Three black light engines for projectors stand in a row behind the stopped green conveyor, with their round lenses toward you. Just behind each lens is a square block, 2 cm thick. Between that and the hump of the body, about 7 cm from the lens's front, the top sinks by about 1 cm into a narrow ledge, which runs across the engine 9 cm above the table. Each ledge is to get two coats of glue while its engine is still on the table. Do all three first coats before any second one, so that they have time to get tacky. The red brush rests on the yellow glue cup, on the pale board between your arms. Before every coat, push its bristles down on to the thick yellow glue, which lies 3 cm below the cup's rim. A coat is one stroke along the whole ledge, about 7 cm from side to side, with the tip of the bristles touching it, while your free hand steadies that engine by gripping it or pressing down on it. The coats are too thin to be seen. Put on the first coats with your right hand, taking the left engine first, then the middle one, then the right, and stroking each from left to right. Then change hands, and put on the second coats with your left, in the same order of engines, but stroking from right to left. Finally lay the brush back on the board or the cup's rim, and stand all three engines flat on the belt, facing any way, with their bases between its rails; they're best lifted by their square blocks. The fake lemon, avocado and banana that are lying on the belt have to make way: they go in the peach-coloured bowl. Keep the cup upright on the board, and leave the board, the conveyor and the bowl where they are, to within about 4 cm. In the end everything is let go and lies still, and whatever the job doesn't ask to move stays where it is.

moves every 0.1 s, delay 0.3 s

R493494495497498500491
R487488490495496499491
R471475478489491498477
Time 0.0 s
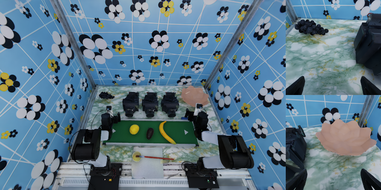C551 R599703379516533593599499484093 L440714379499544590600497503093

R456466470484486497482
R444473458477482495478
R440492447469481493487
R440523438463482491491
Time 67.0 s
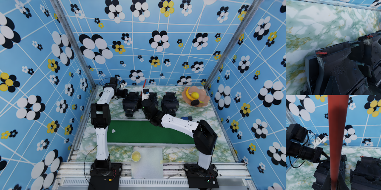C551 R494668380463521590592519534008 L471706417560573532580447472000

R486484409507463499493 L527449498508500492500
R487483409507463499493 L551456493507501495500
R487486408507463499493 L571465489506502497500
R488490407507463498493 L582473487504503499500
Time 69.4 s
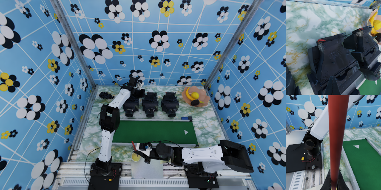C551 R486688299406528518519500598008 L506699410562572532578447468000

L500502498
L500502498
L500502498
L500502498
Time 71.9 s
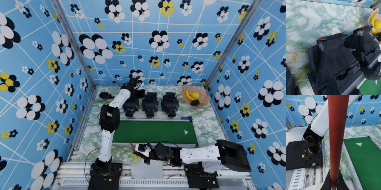C551 R485692299407532517518500598008 L506699410562572531578447469000

R494513501499500496493
R493512502500500496493
R493511502500500496493
R493511502500501496493
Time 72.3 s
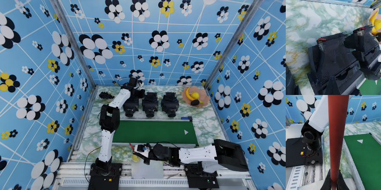C551 R485696299408535517518500598008 L506699410562572531578447469000

R493511502500501497493
R493511502499500496493
R493511502499500497493
R494510502499500497493
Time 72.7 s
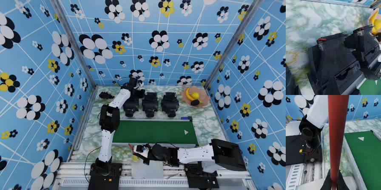C551 R484699299409537517518500598008 L506699410562572531578447469000

R495511503500501496493
R496511503500501496493
R497514502499501496493
R498517502499500495493
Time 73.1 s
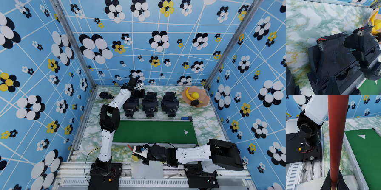C551 R484701299409539517518500598008 L506699410562572531578447469000

R500500500500500500493
R500500500
hold
hold
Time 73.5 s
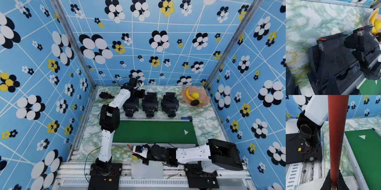C551 R484701299409539517518500598008 L506699410562572531578447469000

R502493500
R504485499
R506471499
R505462499
R503452502
R502448504499501497493
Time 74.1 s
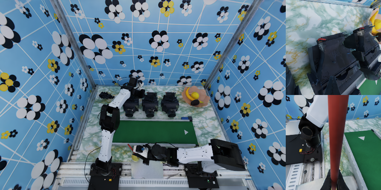C551 R485696298409537517518500598008 L506699410562572531578447469000

R509457526498509498493
R516469549498517499493
R522482571497524501493 L500506500499500502500
R523484583496528503493 L501512499499500503500
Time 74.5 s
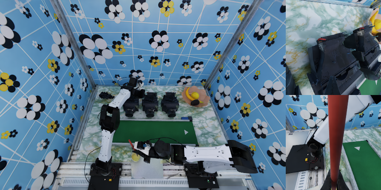C551 R485675299406531517518500598008 L506699410562572531578447469000

R523479584495529507493 L501519499498499505500
R522472584496530510493 L500524499497499506500
R521473585497530512493 L498525500498498506500
R520477587497531513493 L496523501498498506500
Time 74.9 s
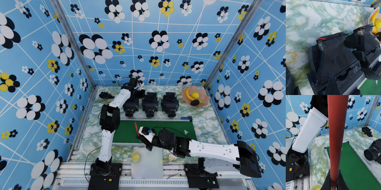C551 R492670322413529540542503591008 L507701409562573530579447468000

R520484590497531513493 L494521500498498505500
R522487590497531514493 L493521498498498504500
R524489590498531515493 L492523495496498505500
R525490590499531515493 L491527492494498505500
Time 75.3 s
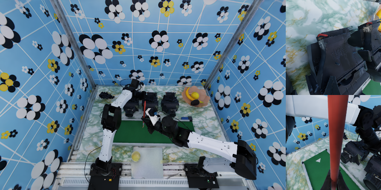C551 R500665348426522564567510574008 L508705409560575528580448469000

R525494586500530515493 L491526490493498506500
R524498581500529515493 L491526490493498506500
R519510560500522512493 L490526490493498506500
R515521542501516510493 L490526490493498506500
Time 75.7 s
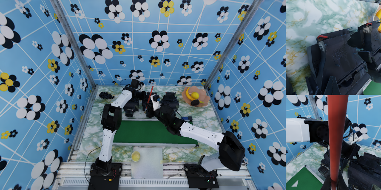C551 R507665375447517583584519550008 L508705409560574529579448468000

R510528524501510507493 L490526490493498506500
R507532515501507505493 L490526490493498506500
R505531509500505503493 L490526489493498506500
R505528508500504503493 L490526489492498506500
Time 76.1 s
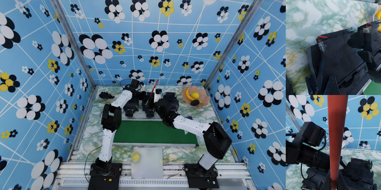C551 R511670389461513591590526535008 L508705410560574529579448468000

R505517508501504503493 L490525489492498506500
R505510507501503502493 L490525489492498506500
R505507507500503501493 L490526489492498506500
R505508507499503501493 L491525489492498506500
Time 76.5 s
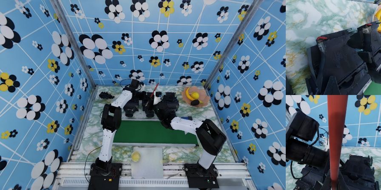C551 R512678390462512592590527534008 L509705410561574530579448467000

R504510506498503500493 L491525488492498506500
R504510506498503500493 L491525488492498506500
R503510505498503500493 L491525488492498506500
R502507504 L491525488491498506500
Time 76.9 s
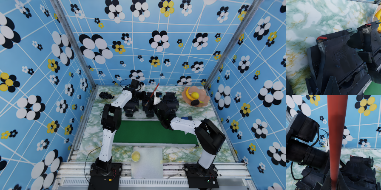C551 R512677390462510592590528534008 L509705410561574530579448467000

R502503503 L491525488491498506500
R501499502 L491525488491498506500
R500498501 L491525488491498506500
R500497501 L491525488491498506500
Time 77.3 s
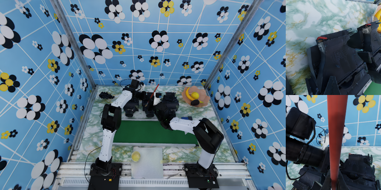C551 R512680391464512592590528532008 L509705410561574530579448467000

R500497501 L491525488491498506500
R500498501 L491525488491498506500
R500497501 L491525488491498506500
R499497501 L491525488491498506500
R499497500 L491525488491498506500
R499498500 L491524488491498506500
L491525488491498506500
L491525488491498506500
R499502501 L491525488491498506500
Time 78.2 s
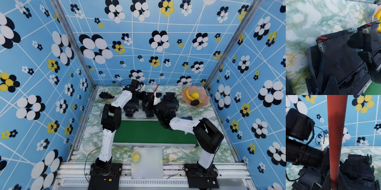C551 R512680391464512593591529531008 L509705410561574530579448467000

R498505501499499499493 L491525488491498506500
R498506501 L491524488491498506500
R498508502 L491525488491498506500
R498510502499499498493 L491525488491498506500
R498509502 L491525488491498506500
R497508502 L491525488491498506500
R497507502499499499493 L491525488491498506500
